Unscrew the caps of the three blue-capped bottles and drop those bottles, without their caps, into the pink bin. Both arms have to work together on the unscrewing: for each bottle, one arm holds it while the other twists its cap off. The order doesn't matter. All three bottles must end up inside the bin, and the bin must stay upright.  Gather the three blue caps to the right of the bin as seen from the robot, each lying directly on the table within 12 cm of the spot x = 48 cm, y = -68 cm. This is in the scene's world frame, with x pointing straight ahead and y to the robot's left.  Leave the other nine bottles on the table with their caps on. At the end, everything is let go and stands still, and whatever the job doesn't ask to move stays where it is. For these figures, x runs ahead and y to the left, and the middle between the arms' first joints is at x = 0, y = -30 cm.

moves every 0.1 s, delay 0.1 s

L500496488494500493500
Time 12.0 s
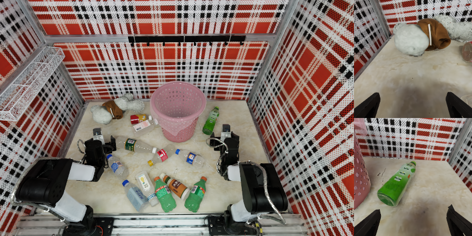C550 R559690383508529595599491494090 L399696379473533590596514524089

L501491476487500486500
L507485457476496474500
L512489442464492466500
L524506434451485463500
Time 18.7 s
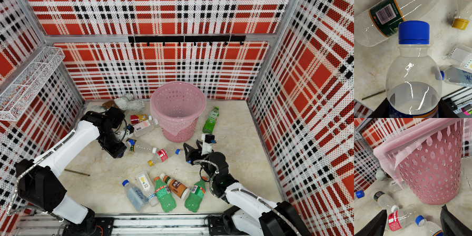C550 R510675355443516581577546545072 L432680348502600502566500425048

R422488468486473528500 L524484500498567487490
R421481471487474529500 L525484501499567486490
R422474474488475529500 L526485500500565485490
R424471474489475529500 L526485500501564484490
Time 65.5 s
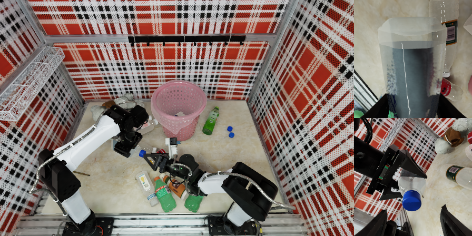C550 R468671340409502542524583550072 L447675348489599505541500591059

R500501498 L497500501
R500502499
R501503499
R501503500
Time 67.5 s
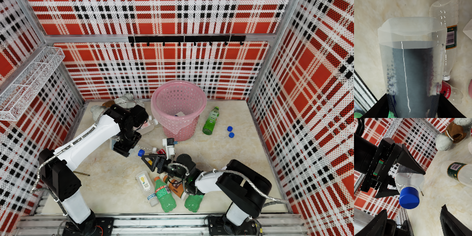C550 R464672341408503539524583550072 L446675348487599505541501591059

R486491509
R493494506
R496494506
R497494505
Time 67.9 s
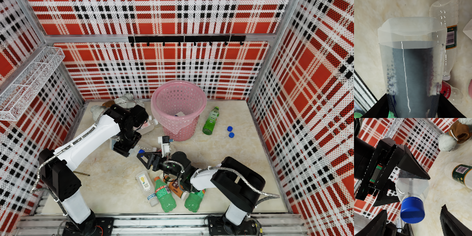C550 R461672342408502539523583550072 L446675348487599505541501591059

R497494505
R497494505
R497494505
R498495504
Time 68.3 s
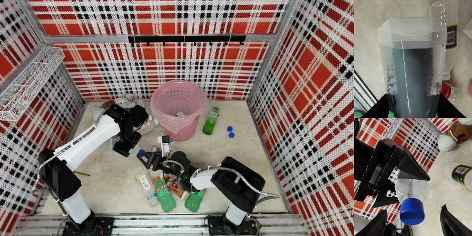C550 R460671342408502540523583550072 L446675348487599505541501591059

R499497502
hold
hold
hold
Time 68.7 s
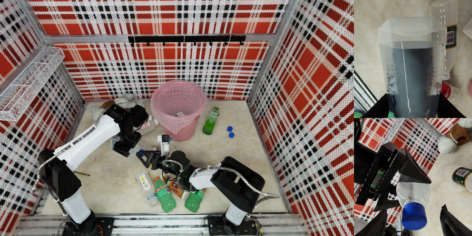C550 R460671343409502541524583550072 L446675348487599505541500591059

hold
hold
R500499500501499501460
R500499500501499501460
R500499500501499500460
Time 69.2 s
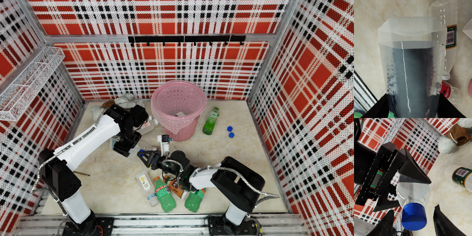C550 R460671343409502541524583550032 L446675348487599505541500591059

R500498500501499501467
R500499500501500500470
R500499500501500501470
R500499500501500500470
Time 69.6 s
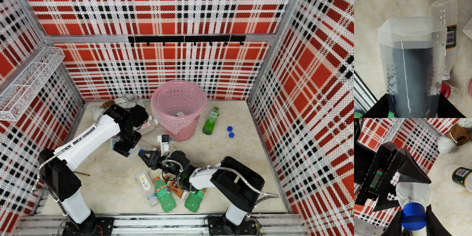C550 R460671343409502541524583550030 L446675349487599505541500591059

R500499500522500491490
R500499500543500481490
R500499500561500473490
R500499500571500468490
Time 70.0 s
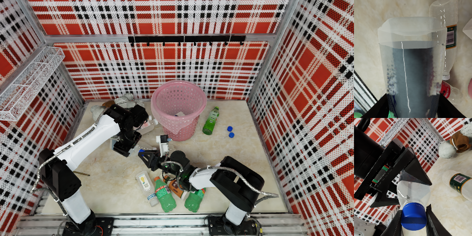C550 R460671343409502541532563571030 L446675349487599505541500591059

R501499500576500466490
R501499499578500465490
R502498498578500465490
R503498497579500465490
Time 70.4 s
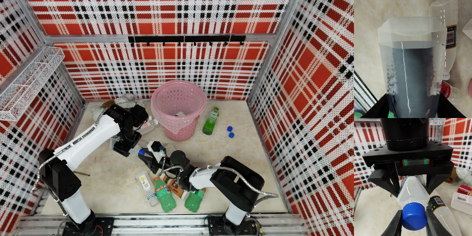C550 R460671343409502541540489591030 L446675349487599505541500591059

R504499497579500465490
R505499496579500464490
R505499495579500464490 L502500499
R505499495578500464490 L503500498
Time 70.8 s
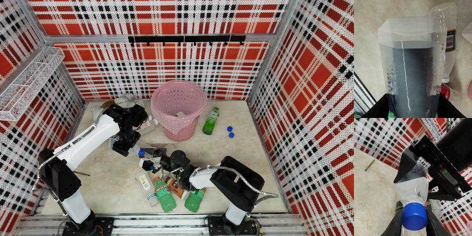C550 R461671344409501541523419554030 L445675349485599506540500592059

R510499493557500474490 L503500498
R514500490535500484490 L503500499
R520500488518499491490 L502500499
R522500487509499495490
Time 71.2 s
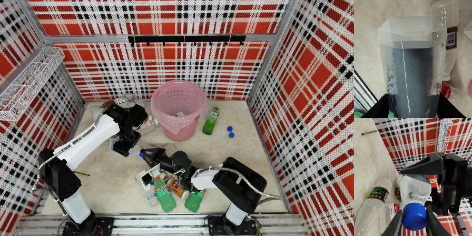C550 R463670342409501541505401512030 L446675348488599504540501592059

R516501489504499497490
R510502493
R505503496
R505504496
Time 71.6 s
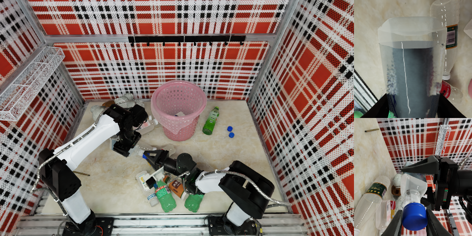C550 R466669340409500541504400508030 L446675348488599505540501592059

R505504496
R505504496
R504503497
R503502498
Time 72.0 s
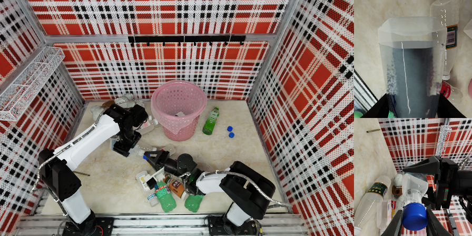C550 R467670339408501540503400508030 L446675349487599505540501592059

R501502499
R501502500
hold
hold
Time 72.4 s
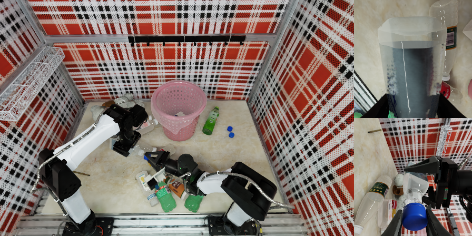C550 R467670339408501540502400508030 L446675349487599505540501592059

hold
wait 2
R514500501493504499490 L504492502503505497490
R528501502486508497490 L508483505506509494490
R554502504472517496490 L516464511514519489490
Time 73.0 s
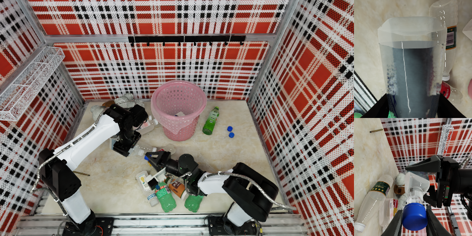C550 R471670339409504542501401512030 L446675349488599506543500591059

R571506506461525495490 L524445516522528483490
R584517508451532494490 L529432520529534481490
R588532507444535492490 L532429521532537482490
R590543507439538493490 L535431523534538485490
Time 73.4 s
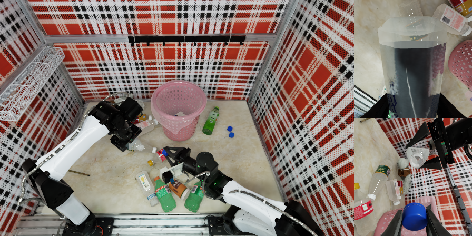C550 R495662341423517561511409539030 L451657353507595531563472573059

R591542504439540495490 L538433525536538488490
R591539501441542499490 L541435530539538491490
R589535498443543502490 L543433533542538493490
R584530498446544506490 L546433540545537497490
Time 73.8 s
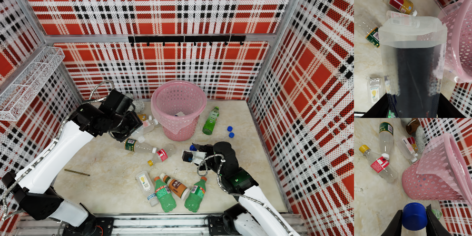C550 R526667348455552572536437568030 L460642359528580553579449534059

R577526499449543509490 L549435544547536500490
R569525506453544511490 L553441551547534505490
R564522511456545512490 L556447558548532508490
R558519522460547511490 L558459564545528512490
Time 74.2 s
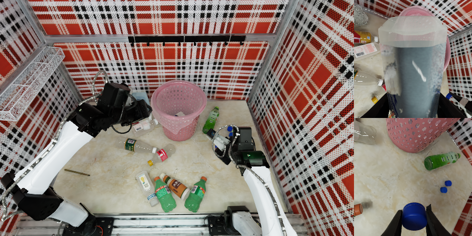C550 R552674354483582555574474562030 L471629372544559568586450488059

R557516531463549509490 L557468565543526515490
R554520541465552507490 L555472564541523516490
R552524547466554506490 L553473562540521517490
R545536545468551505490 L548484555533518515490
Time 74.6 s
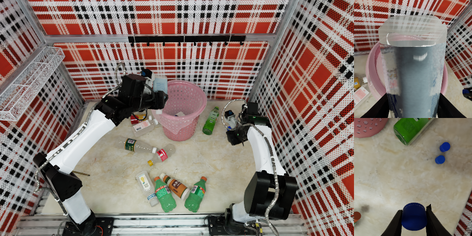C550 R569679371496596529597497525030 L487629392549547574587477457059

R541546541470548503490 L543495550527515513490
R526564523476535502490 L535511539518511510490
R514576511483523501490 L530521532511509507490
R505572499489513500490 L525524524506507504490
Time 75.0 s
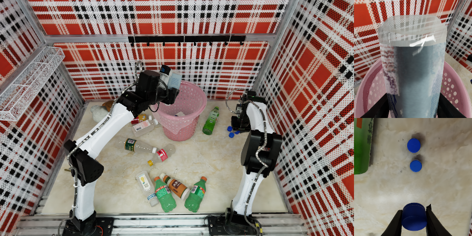C550 R579697385499600506599502487030 L496637406550545575584497446059

R503563501494508499490 L522521522504505501490
R503545505498505498490 L518511517504504499490
R503532505499503498490 L516503513504504497490
R503520503 L513494509505504496490
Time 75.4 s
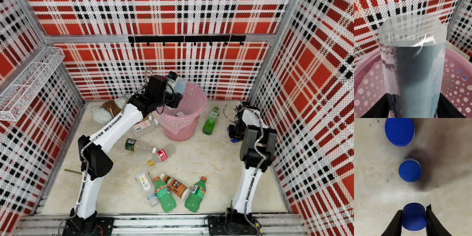C550 R580711384498600503598502482030 L500647410548549573583500445059

R502514501 L511489506505504496490
R501513497497501499490 L510488505505504496490
R501514495495501499490 L510489505505504496490
R501513493495501499490 L509493505504504496490
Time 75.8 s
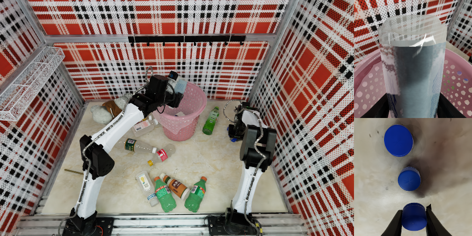C550 R580712386499600506598502481030 L500646411548548573583501444059

R501512494495501499490 L509494505504503496490
R501511494495501499490 L508493505504503496490
R500507495496501500490 L506493504504502497490
R500503497 L504493503503501498490
